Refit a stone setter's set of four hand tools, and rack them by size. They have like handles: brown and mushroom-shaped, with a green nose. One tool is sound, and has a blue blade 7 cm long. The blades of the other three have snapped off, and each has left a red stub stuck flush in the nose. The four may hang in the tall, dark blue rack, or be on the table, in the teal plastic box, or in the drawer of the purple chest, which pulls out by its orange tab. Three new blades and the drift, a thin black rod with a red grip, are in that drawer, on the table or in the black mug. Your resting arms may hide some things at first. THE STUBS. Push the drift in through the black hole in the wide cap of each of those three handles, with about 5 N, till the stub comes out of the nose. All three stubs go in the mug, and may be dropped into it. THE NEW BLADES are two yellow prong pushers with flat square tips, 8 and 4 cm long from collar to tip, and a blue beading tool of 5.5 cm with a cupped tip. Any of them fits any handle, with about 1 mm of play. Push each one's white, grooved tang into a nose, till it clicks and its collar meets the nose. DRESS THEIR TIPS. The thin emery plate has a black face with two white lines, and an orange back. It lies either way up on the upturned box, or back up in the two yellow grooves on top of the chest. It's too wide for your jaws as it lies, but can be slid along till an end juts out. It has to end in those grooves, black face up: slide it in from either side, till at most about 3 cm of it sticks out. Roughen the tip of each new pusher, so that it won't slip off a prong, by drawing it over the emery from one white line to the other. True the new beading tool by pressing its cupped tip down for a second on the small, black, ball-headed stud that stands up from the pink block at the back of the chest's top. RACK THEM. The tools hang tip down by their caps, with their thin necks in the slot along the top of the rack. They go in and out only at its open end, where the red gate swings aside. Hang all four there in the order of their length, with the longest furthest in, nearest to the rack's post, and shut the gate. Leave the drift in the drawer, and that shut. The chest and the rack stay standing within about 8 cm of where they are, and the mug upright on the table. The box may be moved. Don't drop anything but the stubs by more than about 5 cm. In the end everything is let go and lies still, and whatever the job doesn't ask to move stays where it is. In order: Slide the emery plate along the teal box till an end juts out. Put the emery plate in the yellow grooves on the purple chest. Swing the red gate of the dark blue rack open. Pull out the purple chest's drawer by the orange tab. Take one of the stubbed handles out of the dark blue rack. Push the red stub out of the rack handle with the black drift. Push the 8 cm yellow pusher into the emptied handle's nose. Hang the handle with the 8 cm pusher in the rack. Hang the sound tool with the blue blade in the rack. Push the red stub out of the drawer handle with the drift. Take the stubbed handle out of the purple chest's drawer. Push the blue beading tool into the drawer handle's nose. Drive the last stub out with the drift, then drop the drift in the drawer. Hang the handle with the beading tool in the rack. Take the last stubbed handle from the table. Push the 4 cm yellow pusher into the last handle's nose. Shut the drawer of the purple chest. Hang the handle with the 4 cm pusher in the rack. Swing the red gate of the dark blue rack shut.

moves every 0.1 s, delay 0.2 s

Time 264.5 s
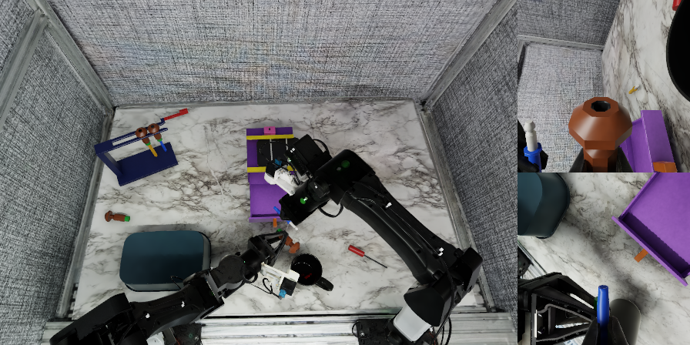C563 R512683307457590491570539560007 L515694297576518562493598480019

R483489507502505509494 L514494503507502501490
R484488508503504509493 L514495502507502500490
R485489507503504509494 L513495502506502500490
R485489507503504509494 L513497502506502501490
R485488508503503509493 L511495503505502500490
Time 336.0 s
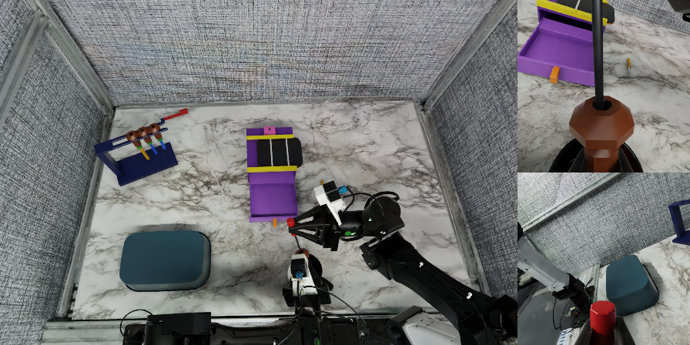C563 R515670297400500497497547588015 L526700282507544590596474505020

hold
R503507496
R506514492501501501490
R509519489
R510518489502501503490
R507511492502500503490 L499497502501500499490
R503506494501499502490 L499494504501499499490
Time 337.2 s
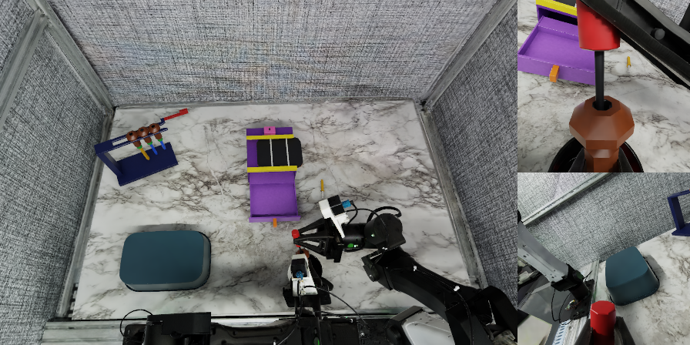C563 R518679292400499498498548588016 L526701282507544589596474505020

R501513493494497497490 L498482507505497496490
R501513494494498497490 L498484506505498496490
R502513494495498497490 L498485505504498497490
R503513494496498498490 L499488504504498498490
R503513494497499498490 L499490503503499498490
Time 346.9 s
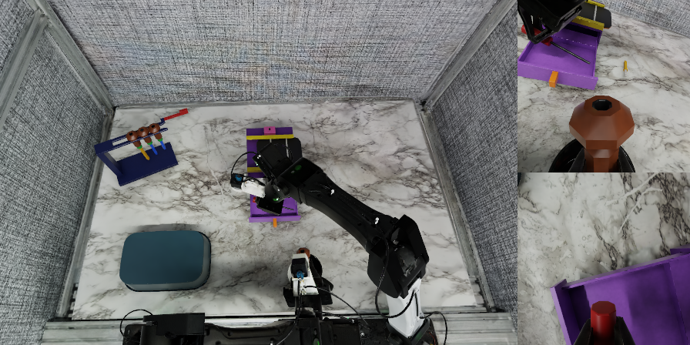C563 R498709327463592510523498597015 L526697282508543590596473505020

R503515499498500497490
R503515499498500497490
R502515499
R503512498
R503509498
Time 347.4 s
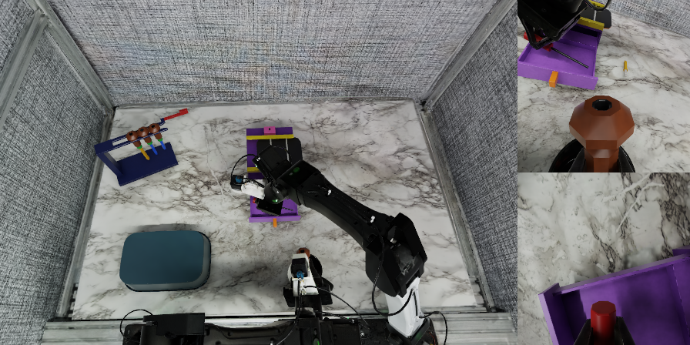C563 R498713327463592511523498597015 L526697282508543590596473505020

R503506497
R503505498
R503505497
R503505497
R503505497
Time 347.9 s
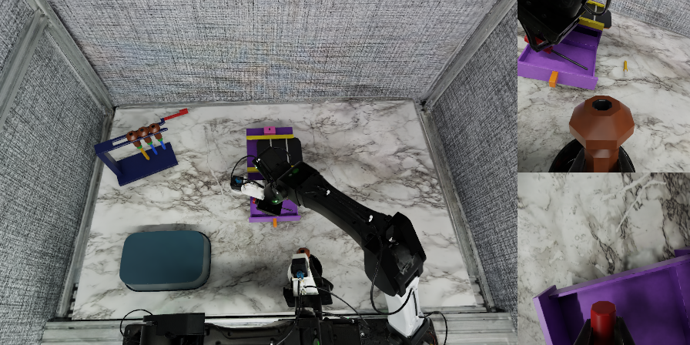C563 R498714327463592511523498597015 L526697282508543590596473505020

R503504497
R503503497
R502501497
R502501498
hold
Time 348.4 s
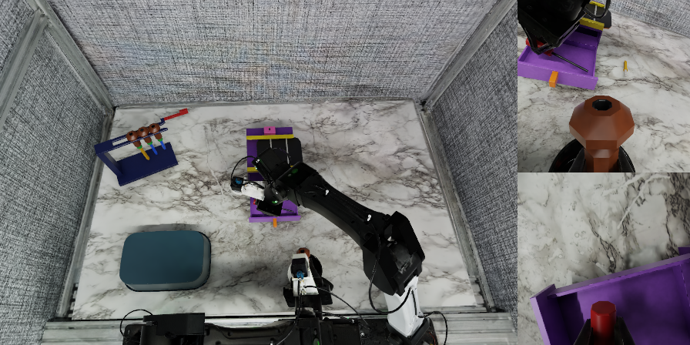C563 R498716327465593510523499597015 L526697282508543590596473505020

hold
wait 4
R500504500
R500508500
R499510501
R497505503
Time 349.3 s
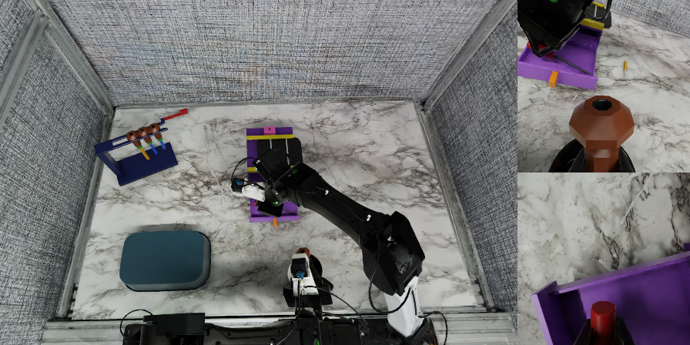C563 R500717326466594508523500597015 L526697282508543590596473505020

R496505505502500502490
R496506505
R496508504
R496509504
R496506504
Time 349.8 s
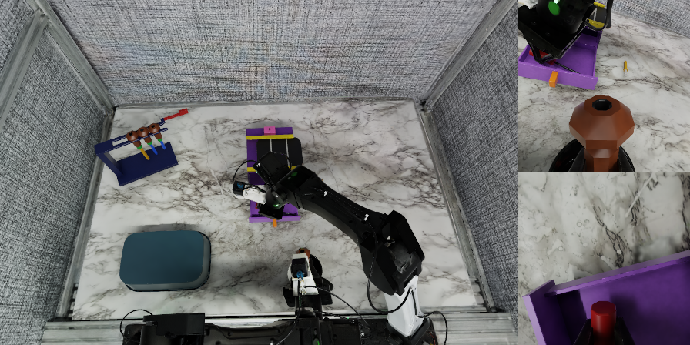C563 R500720325467594508523500597015 L526697282508543590596473505020

R496503504
R496500505
R496499504
R496499504
R496500504
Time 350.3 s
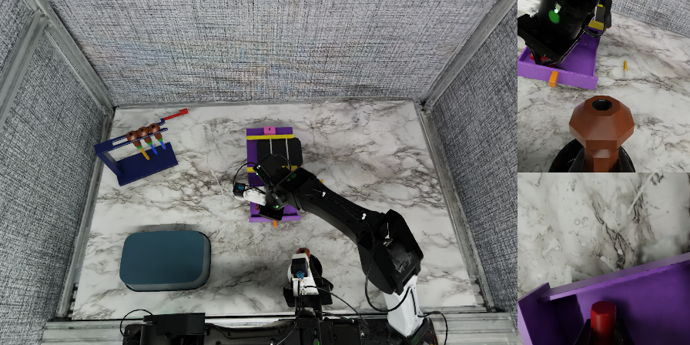C563 R500722325466594508523500597015 L526697282508543590596473505020

R497500503
R498500503
R498500502
R498500502
R498500502
R498500502
R498500502
R498500501
R498500501
R498500501
R498500501
hold
R498500501
hold
R499500501500500500514
R499500501500500501514
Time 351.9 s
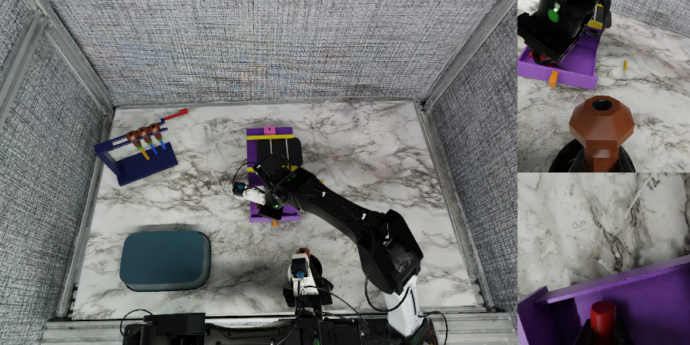C563 R499722326466594509523499597016 L526697281508543590596473505020

R499499501500500500512
R502499496
R503499495
R504499495
R511480494
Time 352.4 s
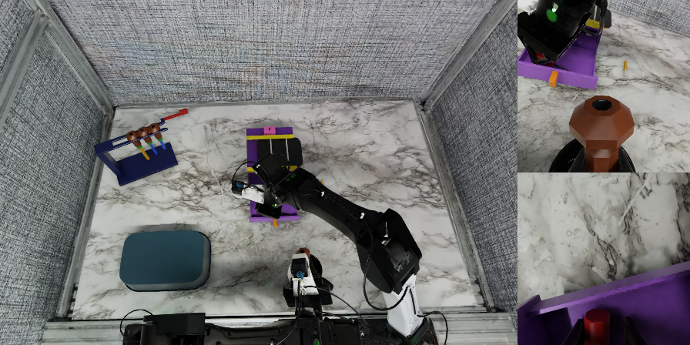C563 R498722327464593511523498597028 L526697281508544590596473505020

R519461494498501499500
R527457499497509498500
R532455506498515499500
R536463513497522498500
R538474515496526496500
R538482515495528495500
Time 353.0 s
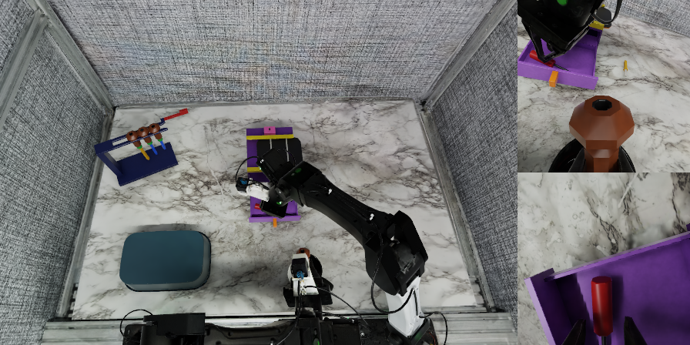C563 R505715327468595508532503595028 L526697281508544590596473505020

R537484514495528494500
R537485515495529494500
R537487516495529494500
R538492515494529493500
R538496514493529493500
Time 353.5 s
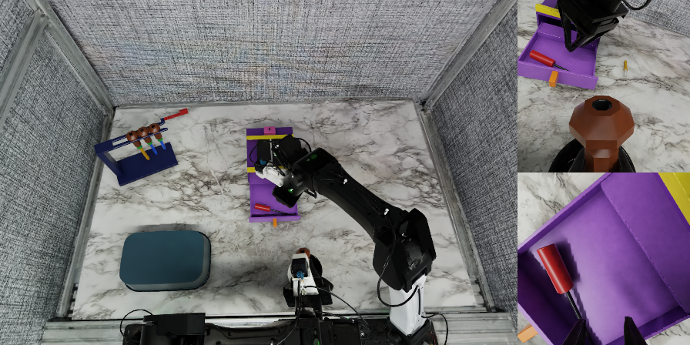C563 R516711333476597509561507579028 L526697281508544590596473505020

R538499513493529492500
R539499512492529492500
R539498512492529492500
R539497512493529492500
R540497511492529492500
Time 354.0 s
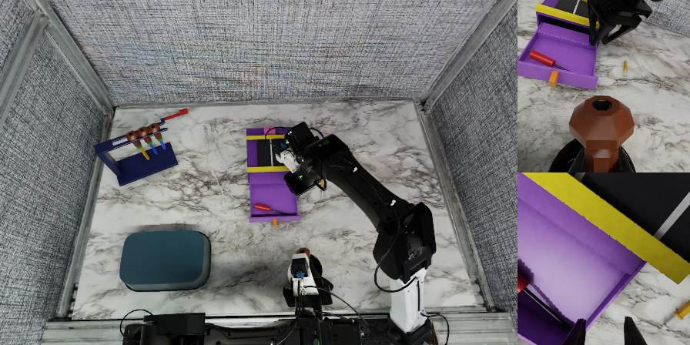C563 R527711339485599507584509554028 L526697281508544590596473505020

R539497510492529492500
R539499510492529491505
R540500508491528491505
R539506507491527491500
R537510505492525492500
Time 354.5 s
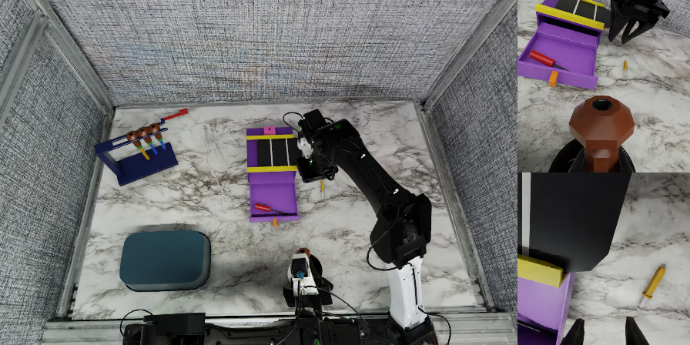C563 R537711346492600502597507522033 L526697281508544590596473505020

R532510502493521492500
R524511499495515494500
R517509499497510495500
R514509498499506496500
R513511498499505496500
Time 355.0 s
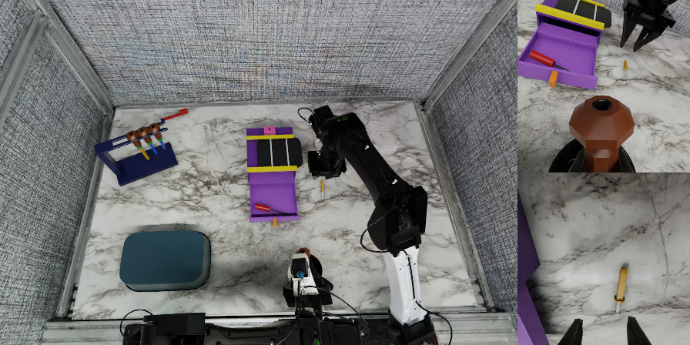C563 R545716348497600496600503499033 L526697281508544590596473505020

R513512498499504496500
R513508501500504496500
R513508502500503496500
R514510501500503496500
R514509500499503496500
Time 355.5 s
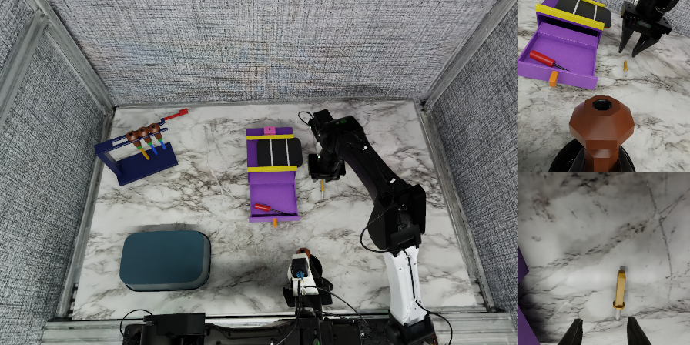C563 R545719347497600495600502497033 L526697281508544590596473505020

R514507499499503496500
R513503500500503496500
R513502499500502496500
R513502498500502496500
R513501498499502496500
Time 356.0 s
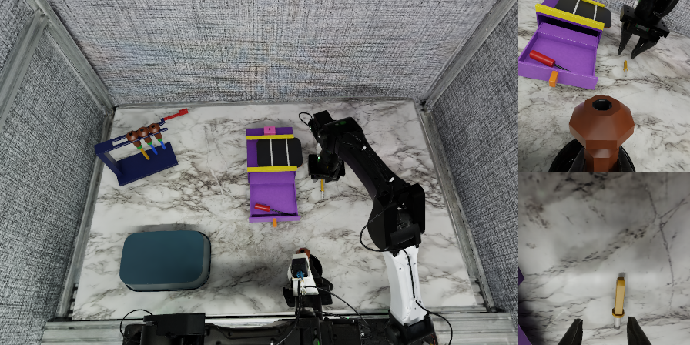C563 R545721348498600494600502495033 L526697281508544590596473505020

R511499499500502497500
R507496501
R503496499
R500496499
R499496498
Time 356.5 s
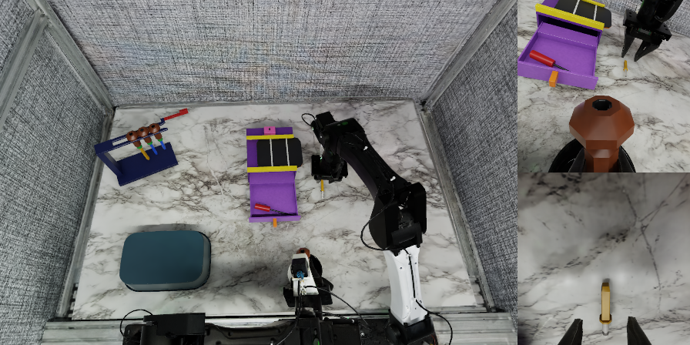C563 R549723348501600494600499493033 L526697281508544590596473505020

R499496498
R499496498
R499496499
R499496500
R499496500
R499496500
